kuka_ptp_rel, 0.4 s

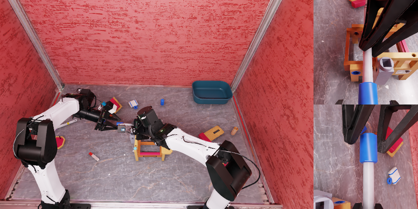R joints 45 97 66 -7 -3 -56, 338 41 156, 54 59 -61, 76 -2 65, 10. L joints -5 111 84 -61 62 82, 347 120 151, -7 -88 -46, -100 3 8, 41. Camera -117 -55 872, 63 -1 -78, 1 -100 2

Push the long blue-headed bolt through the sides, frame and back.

R: PTP_REL {A1 -0.01, A2 0.00, A3 0.00, A4 0.05, A5 0.10, A6 0.04}
R: GRIP(0.0)
L: PTP_REL {A1 -0.01, A2 0.00, A3 0.00, A4 -0.10, A5 0.08, A6 -0.02}
L: GRIP(6.3)
